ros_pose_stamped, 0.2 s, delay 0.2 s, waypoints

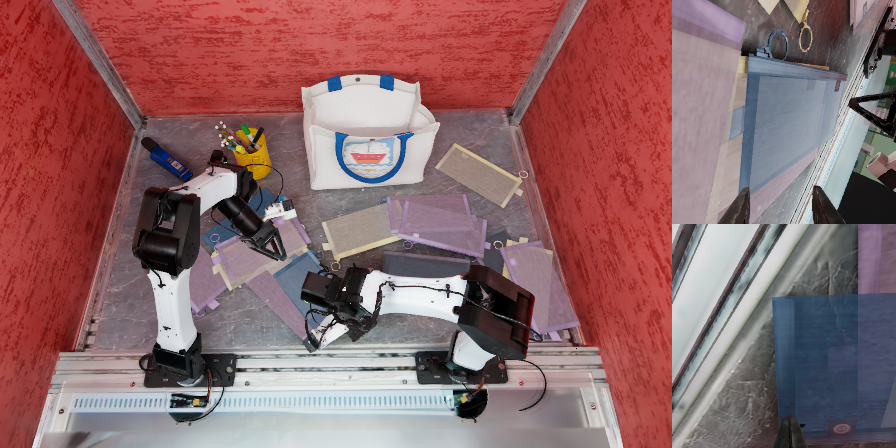R 96 -55 40, 1 2 -100, 80 59 2, 0. L 259 114 61, -50 -60 -62, -39 -48 79, 37. Camera -142 -30 982, 47 0 -88, -1 -100 -1
right_pose: {position: {x: 0.0956, y: -0.0552, z: 0.0399}, orientation: {x: 0.451, y: 0.892, z: 0.013, w: 0.001}}
right_gripper: {position: 0.0000}
left_pose: {position: {x: 0.2588, y: 0.1144, z: 0.0609}, orientation: {x: 0.848, y: -0.301, z: -0.150, w: 0.410}}
left_gripper: {position: 0.0369}

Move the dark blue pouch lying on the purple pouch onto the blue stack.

right_pose: {position: {x: 0.0948, y: -0.0589, z: 0.0255}, orientation: {x: 0.453, y: 0.892, z: 0.000, w: 0.003}}
left_pose: {position: {x: 0.2578, y: 0.1125, z: 0.0599}, orientation: {x: 0.850, y: -0.295, z: -0.143, w: 0.412}}
left_gripper: {position: 0.0376}
